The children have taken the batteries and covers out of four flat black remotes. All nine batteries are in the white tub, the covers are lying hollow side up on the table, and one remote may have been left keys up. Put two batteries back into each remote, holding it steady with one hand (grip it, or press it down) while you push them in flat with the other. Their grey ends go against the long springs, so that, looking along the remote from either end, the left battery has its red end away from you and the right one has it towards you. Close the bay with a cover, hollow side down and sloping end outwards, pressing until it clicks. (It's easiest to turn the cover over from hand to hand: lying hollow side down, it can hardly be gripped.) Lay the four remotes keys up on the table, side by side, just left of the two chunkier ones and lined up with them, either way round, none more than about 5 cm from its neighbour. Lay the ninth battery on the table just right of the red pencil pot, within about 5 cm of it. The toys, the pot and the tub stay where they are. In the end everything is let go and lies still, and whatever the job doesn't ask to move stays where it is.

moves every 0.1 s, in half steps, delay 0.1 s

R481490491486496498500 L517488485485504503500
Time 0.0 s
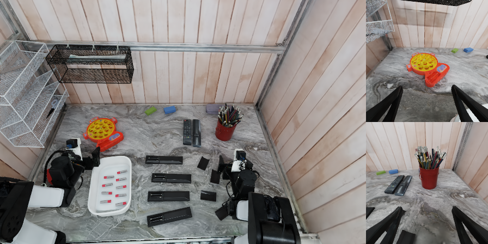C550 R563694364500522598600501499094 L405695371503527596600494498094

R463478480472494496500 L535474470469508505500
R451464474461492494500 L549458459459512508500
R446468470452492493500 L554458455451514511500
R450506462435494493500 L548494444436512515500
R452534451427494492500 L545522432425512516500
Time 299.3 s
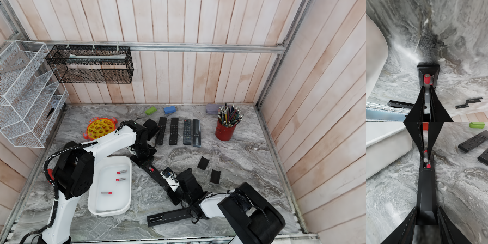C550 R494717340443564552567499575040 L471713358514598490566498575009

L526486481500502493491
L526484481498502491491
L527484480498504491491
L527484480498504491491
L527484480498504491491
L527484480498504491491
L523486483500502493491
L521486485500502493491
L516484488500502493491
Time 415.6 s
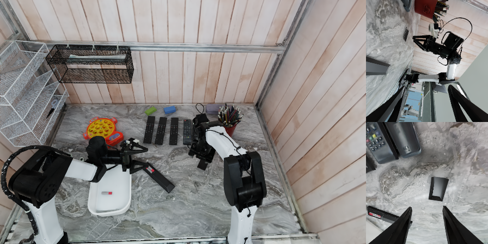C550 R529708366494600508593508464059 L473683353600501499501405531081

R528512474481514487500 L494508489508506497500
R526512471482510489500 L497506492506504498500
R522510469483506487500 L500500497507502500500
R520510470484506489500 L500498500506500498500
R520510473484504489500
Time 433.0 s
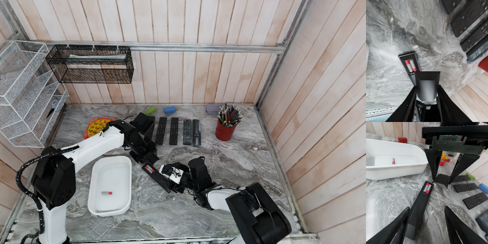C550 R490702345423544545537473589066 L477700362532594507570471566040

R515534487466542501500 L466550471485478553500
R517530490471536501500 L466548471486480545500
R517526493477528499500 L467540472487486537500
R514522492482526499500 L470534473487490527500
R512522489483524500500 L474532475490494520500
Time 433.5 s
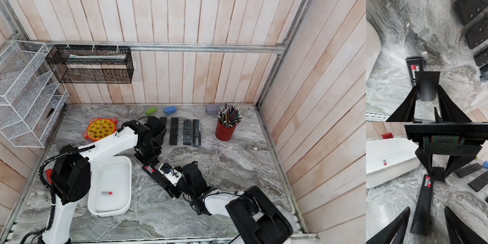C550 R491706344433553552556490582066 L476706362511599507566487574039

R511520487483524500500 L478534474490496517500
R512522486481526501500 L481538474489498516500
R512518489487520499500 L481538471489498516500
R511514492492514499500 L483538470488498514500
R512512493496508498500 L482536469488498514500
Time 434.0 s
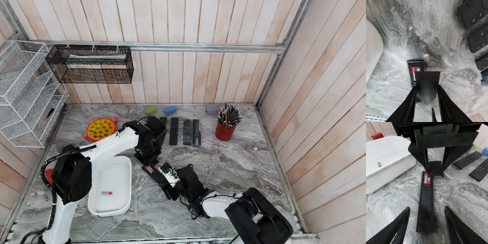C550 R491708342438556555564496576066 L475707362509599508565488575039

R511510494496506498500 L482532469488500514500
R510510493 L482532469488500514500
R507508492 L483530470488500514500
R505506494 L484528472488500514500
R504504495 L487518479490500510500
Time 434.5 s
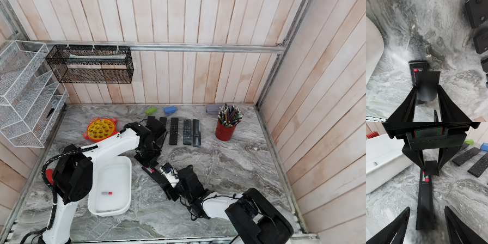C550 R492709342440557556567497574066 L475709361507600506565491575039

L488508487495500506500
L490500493
L495498496
L498492501
L502490503
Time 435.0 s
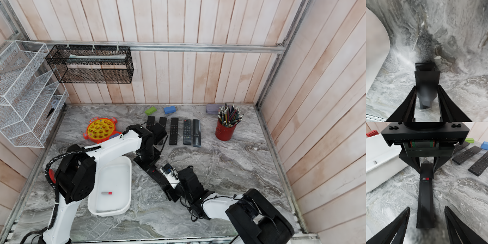C550 R492710342440557556567498574066 L473712358503600502566496575039

L502490503
L502490503
L502492503
L502492503
L502492503
L502492503
L502492503
L502492503
L502492503
L502492503
L502494503
L502494503
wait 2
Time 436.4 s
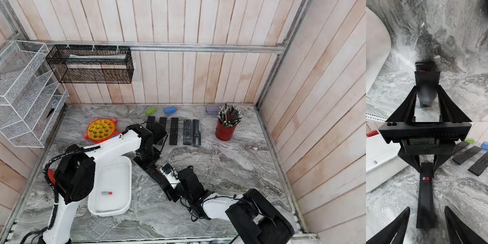C550 R492710341440557556567498574066 L473711358503600503566496575039

hold
R502514496498500497500 L503506500498500501500
R502524493496500495500 L502514499
R504532492494500495500 L500518497497502502500
R504536492494502495500 L499524496495502504500
R504532495494502495500 L501526494495502504500
R503526498495502496500 L498528494494502505500
R500522500 L498532494494502505500
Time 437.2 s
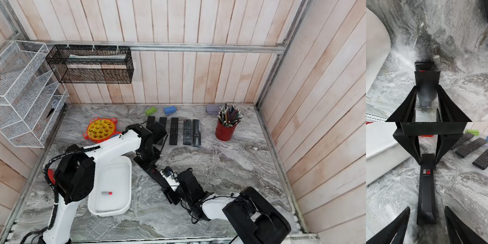C550 R494714340442561554567498574066 L473711359503600503566495575039

R502524499495500496500 L498536494492502506500
R500522500 L498536494492502506500
R500518500 L497540492492502506500
R500518500496502498500 L497542492490502507500
R498514501 L497542492490502507500
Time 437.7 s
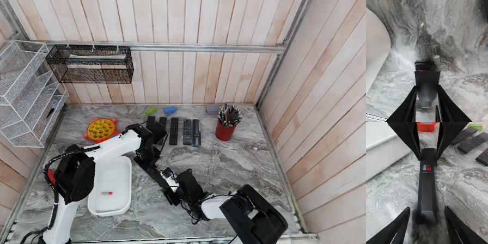C550 R494717339443563553567498574066 L473711359503600503566495575039

R500512503 L497542492490502507500
R498510501 L497538492492502506500
R498510501 L497536492492502506500
R498508501 L497532492494502505500
R497506502 L498520494
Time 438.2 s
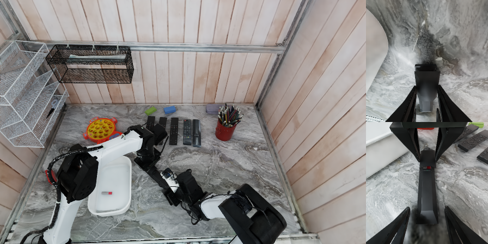C550 R494718339444564552567498574066 L473715358501600500566499575039

R498500504 L500508497
R498498504
R498496504
R498496504
hold
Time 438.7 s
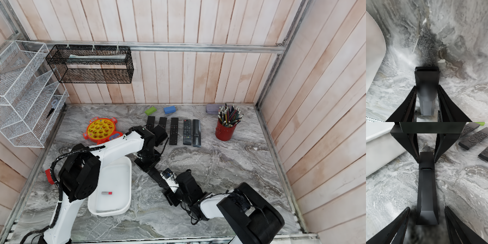C550 R494718339444564552567499574066 L472716358500600500566500575039

hold
hold
L500502497500500500521
L500502497500500500521
L500502497498500501513
hold
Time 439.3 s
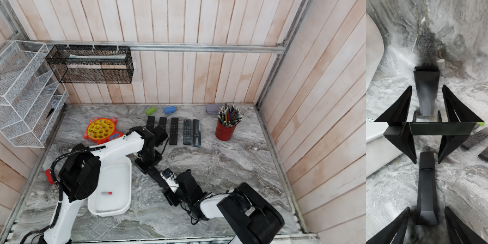C550 R494718339444564552567499574066 L473716358501600500567500575059

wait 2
L501472502505498496500
L505450506508498491500
L506434508512500489500
L509420508515500487500
L509424508515500487500
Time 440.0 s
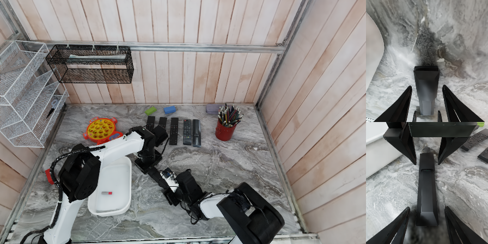C550 R494718339444564553567498574066 L473715358501600501567498575059

L506434508512500489500
L504448505508500491500
L498466504505500496500
L495472506503500498500
L492476509502500499500
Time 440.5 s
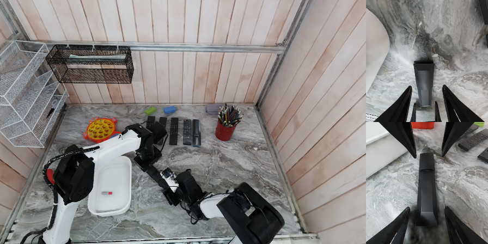C550 R494718339444564553567498574066 L473710358504600504567495574059

R502502499500500500462 L493482510502500499460
R502502499500498500462 L497488510502500499460
R500502500500498500479 L498498507500500500468
R499502498500498500488 L496502505500498500488
R498502497500498500488 L498502507500498500494
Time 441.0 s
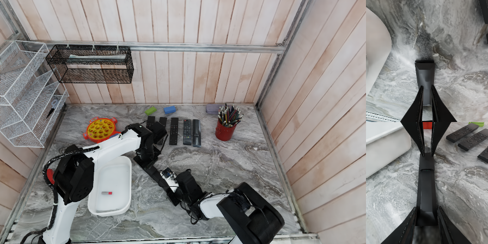C550 R494718339444564553568498574040 L473710358503600503567495574012

R498502497500498500488 L498498507
L498498507
L498496507
L498496507
L498496507
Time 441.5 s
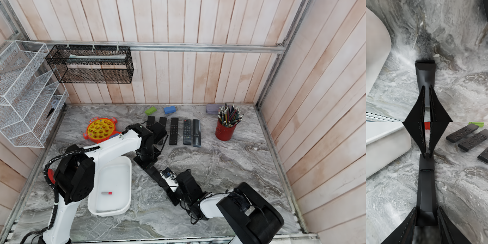C550 R494718340444564553568498574040 L473710358503600503567496574008

L498496507
L498496507
L498496507
L498498504
hold
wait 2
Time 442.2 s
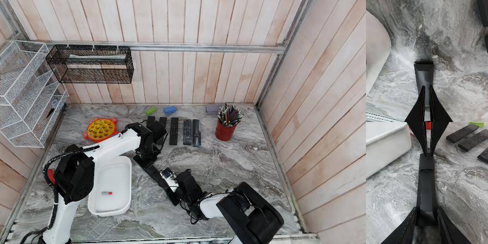C550 R494718339444564553567498574040 L473710359503600504567495575008

L494506499498500501500
L491512502
L489522498495500504500
L489532496492500506500
L490542490490502507500
L492546486489502508500
L490544483489502508500
L485554479487502509500
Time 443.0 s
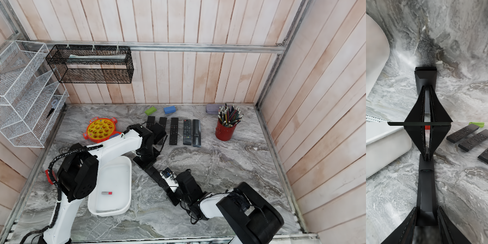C550 R493718339444564553567498574040 L472714359501600500566499575008

L480566473484502512500
L477568469484502512500
L475576466482502513500
L473584463481502514500
L472588461479502515500
L469592458477502517500
L468598457476502518500
L467602455476502518500
L464608452474502519500
L464608452474502519500
L467604455476502518500
L467604455476502518500
L467604455476502518500
L466604453474502519500
L466604453474502519500
L466604453474502519500
L467604455476502518500
L467604455476502518500
L474576465482502513500
L480548473487500509500
L486524481494500505500
L492500489498500501500
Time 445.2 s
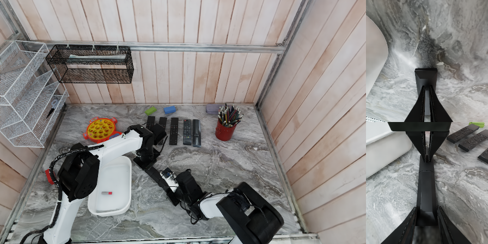C550 R493718339444564553567498574040 L471715359501600500566500575008

L498474497505500496500
L504448505510500493500
L504440505510500493500
L504432505510500493500
L503424508518500484540
L499420508525502474540
L496426511534502465540
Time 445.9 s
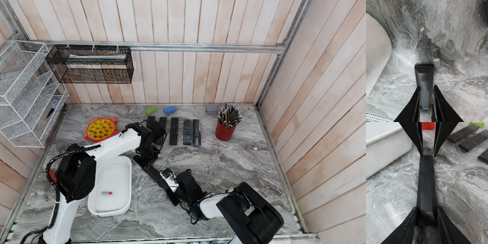C550 R493718339443563553567498574040 L472710359503600503566495575036

L500438517539504459535
L510448527546506454525
L519452533550506453509
L523448538553508451500
L525440541555508450500
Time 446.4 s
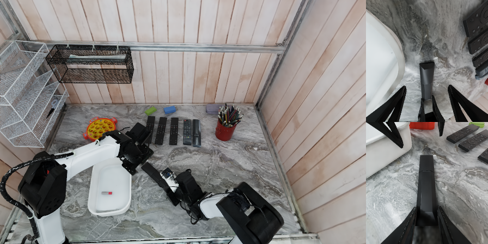C550 R493718339443563553567498574040 L467704358524595522562468571081

L521436542556508448500
L518436541558506450500
L515436541558506450500
L514436539557506453500
L511436539557506453500
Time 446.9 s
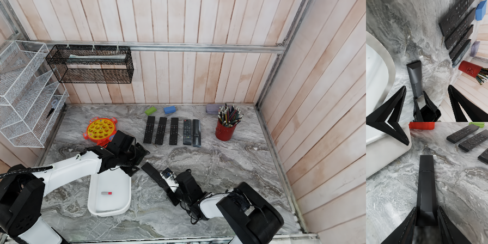C550 R493718339443563553567498574040 L467700361548577543550436559081

L508434534558506455500
R502478499 L505434531558506455500
R502458499 L503432528558504455500
R501444502 L499432526557504456500
R496434508 L498432521557502456500
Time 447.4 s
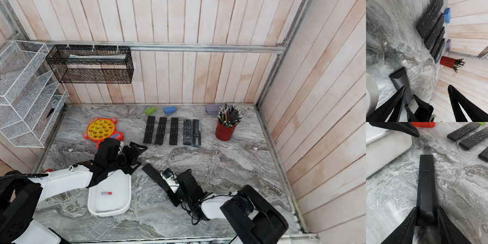C550 R495717337445566551567499574040 L466696364563553558534415540081

R496422511502506516490 L497432520556502454500
R500406510501514529490 L499432516557504453500
R505402506500520544490 L497432510556504451500
R511406502496524552490 L495432504554504452500
R514418499492524556490 L496442495541504465500
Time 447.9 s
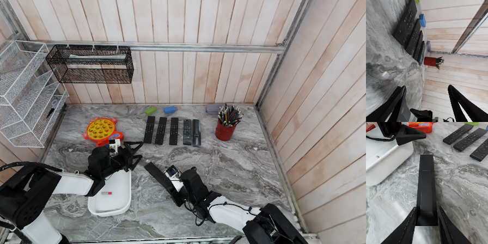C550 R498708335443565550571508570040 L465691369571519568511402515081

R510420503489524556490 L497456490529504479500
R488416524489522560490 L498466487518504487500
R471416541489522560490 L499470486514504492500
R456424555491520562490 L499472486512504493500
R447420566495520564490 L499472486512504493500
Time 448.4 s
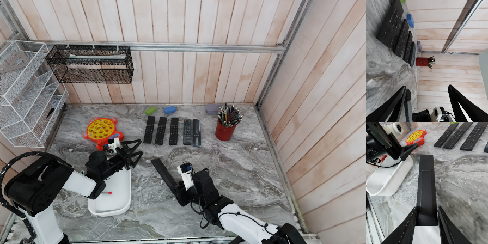C550 R501703333436558550576537554040 L464688369572506569502400506081

R443408577498520568490 L502472489512502493500
R440394587502520570490 L501474494511502494500
R448388578514514559490 L500474497511500494500
R447384576515512558490 L502478499509500496500
R449388575512512561490 L500484500508500497500
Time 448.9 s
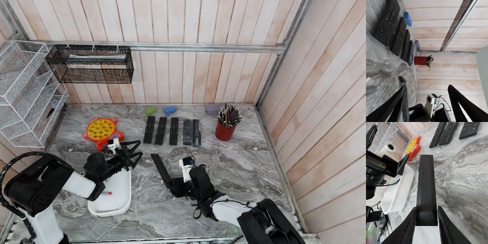C550 R495704339429551550570563535040 L464686368573502568500400503081

R445392580507514564490 L501490502
R444394583504514566490 L501496502
R446388582504512569490
R446384582505512571490
R448382581505510571490
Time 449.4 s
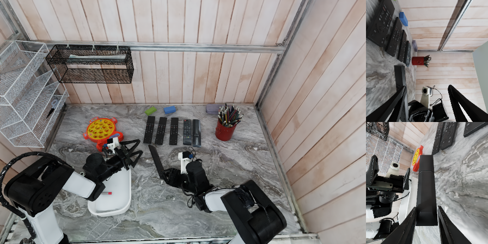C550 R488702348423539551554583517040 L464684368573499568499400500081

R450384577502510570490
R452386570504506566490
R459388562506506562490
R466392555510504554490
R475398543516504545490
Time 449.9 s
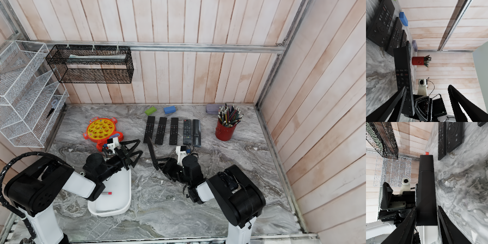C550 R480698358418524552527596498040 L464685368573499568499400500081

R478402538518502539490
R480406537519502536490
R480410537520502535490
R480412537520502535490
R482414536519502533490
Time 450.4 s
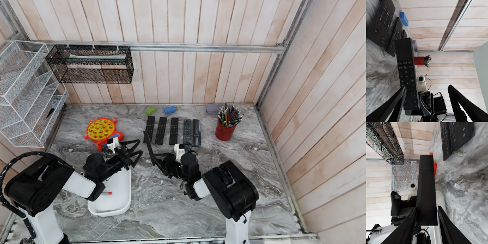C550 R478696361416517552515599492040 L464685368573499568499400500081

R481412534519502533490
R484412529523502528490
R488414524526502525490
R493418520528502521490
R494420519529502519490
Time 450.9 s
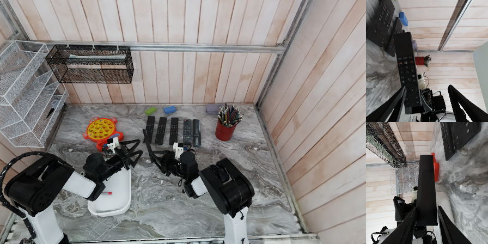C550 R476695363416514552509599488040 L464684368573499568499400500081

R494422519529502519490
R493422518530502517490
R495428516529502516490
R497442512524500512490
R499458506517500510490
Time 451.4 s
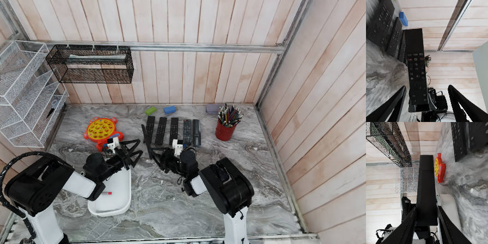C550 R475689365415507553504600494040 L464684368573499568499400500081

R500472503512500506490
R501484502508500504490
R503492500
hold
hold
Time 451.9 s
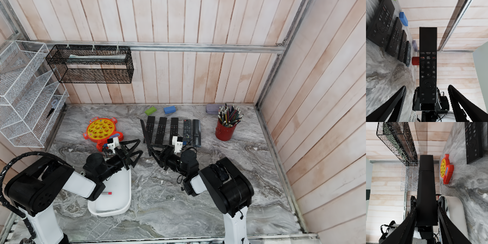C550 R475685366415500553500600501040 L464685368573499568499400500081

hold
hold
hold
R500504500
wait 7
L510496510
L519494519
L522492523
L517496517
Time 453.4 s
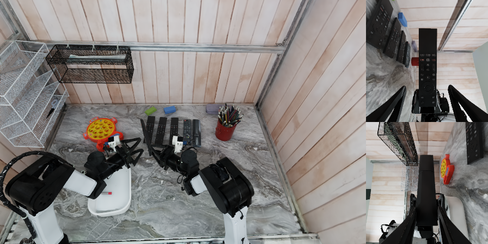C550 R475684366415500553500600501040 L465683370573499569499400499081

L517504513
L516506511
L516506511
L516504511
L512502509
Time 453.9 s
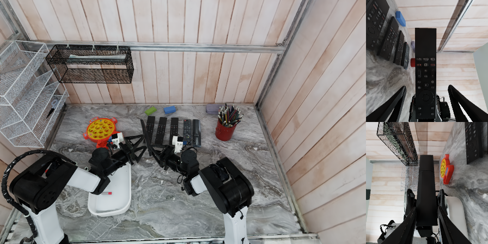C550 R475685366415500553500600500040 L469683374573499568499400500081

L512502509
L510502507
L510502503
L506502501
L504502499498500501460
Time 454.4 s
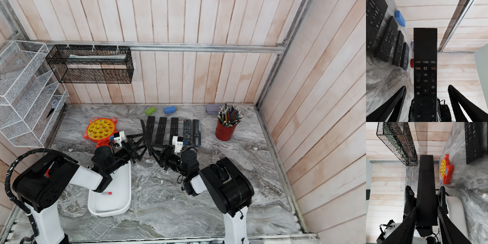C550 R475685366415500553500600500040 L470683375573499569499400500081

L504502499498500501460
L504500499500500500464
L504498499502500499485
L502496499502500499488
L502496499502500499488
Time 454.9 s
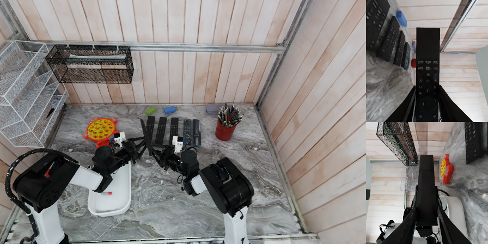C550 R475685366415500553500600500040 L470684375572501569500400501040

L502496499502500499488
L502496499
L502496499
L502496499
L502496499
L502496499
L502496499
L502496499
L502496499
L502496499
L502496499
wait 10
R500500500500502500536
R500500500500502500536
R500500500500502500525
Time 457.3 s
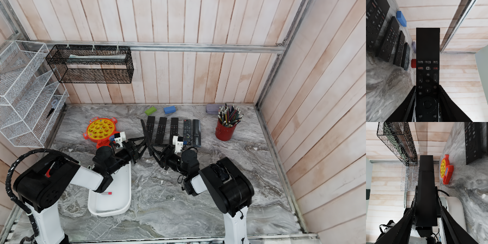C550 R475685366415500553500600500062 L471684375572500569500400501040

L495500504
L494500505
L494502505
R508500494 L489502496
R514500489 L486502488
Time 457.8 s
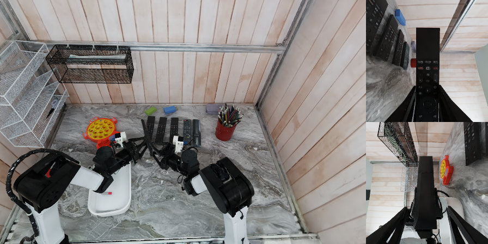C550 R476685366416500554500600501075 L471684375573500569499400500040

R527502480 L476502478
R537500476 L465504469
R540490473 L458496466
R539476476505498504500 L459482468
R543474471507496490484 L461474481507498510490
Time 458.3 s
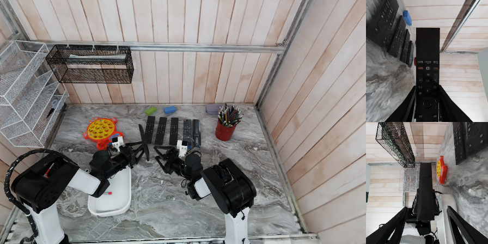C550 R481688363416503555502600498075 L467687371573503569501400504040

R548480464507498475484 L461478491507496522490
R551490465508498460491 L466494515504492539490
R548508467504498448500 L471518531498490551490
R546534468498496440500 L479540545491490559490
R548556464491496434500 L475546553489488563490
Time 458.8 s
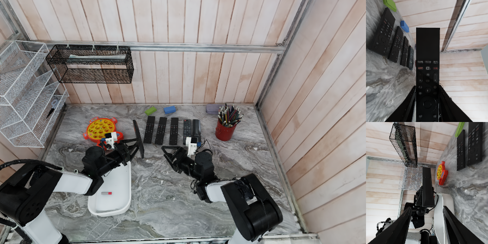C550 R491679359419511558519598508060 L463683373570511570517401498040

R550560463487496432500 L469546553490490564490
R551556465487494432500 L467542549490490564490
R553546468490494433500 L466540548489492566490
R556542468490492433500 L464542546487494567490
R558542465489490434500 L463548544485496568490
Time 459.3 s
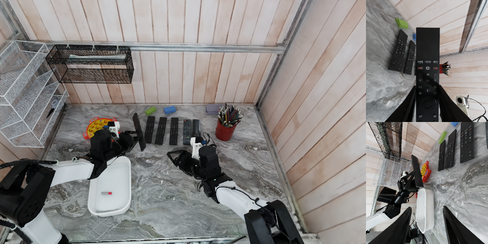C550 R499683355428540557553584509060 L461684385560533573548412500040

R560542461487490435500 L460560544483496567490
R562538457487488435500 L458572541477498569490
R563534454485486436500 L456574538474500569490
R564530455485484436500 L454566536475502568490
R566528454484482437500 L454562532475504568490
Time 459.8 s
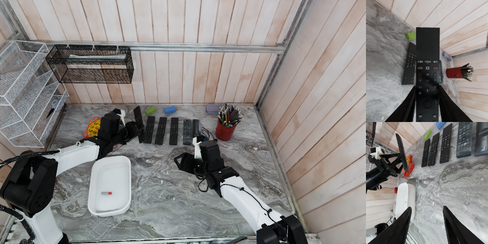C550 R509686352444564552579560511060 L460688397546554571574433502040

R568526450482482439500 L453560530473506567490
R568526447479480438500 L453560527471506569490
R568526447478480439500 L451560524470508567490
R570526446476478441500 L447562519467508567490
R568530445472476441500 L447568512464510566490
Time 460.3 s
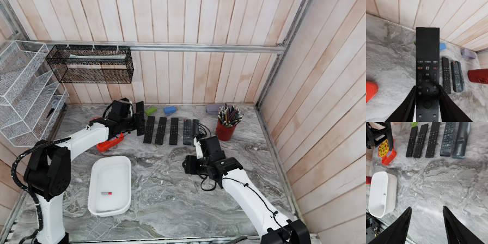C550 R518687348464582545593530519060 L458693409529571564592460501040

R570530443469476441500 L446572508461512566490
R566526444471478447500 L448578491462510560490
R558522447471480454500 L451576477465508550490
R549520449474484462500 L454572464468506544490
R541516455475488469500 L460560465472506536490
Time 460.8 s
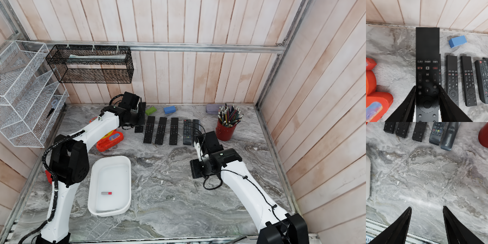C550 R527689344483592535596507528060 L455701415514582555599484498040

R532514459479492478500 L467542469479504528490
R524510465482494486500 L470534473481502521490
R519508469483498490500 L473530473485500516490
R514506472485498493500 L475532476486498515490
R511506472485500493500 L477536475486498515490
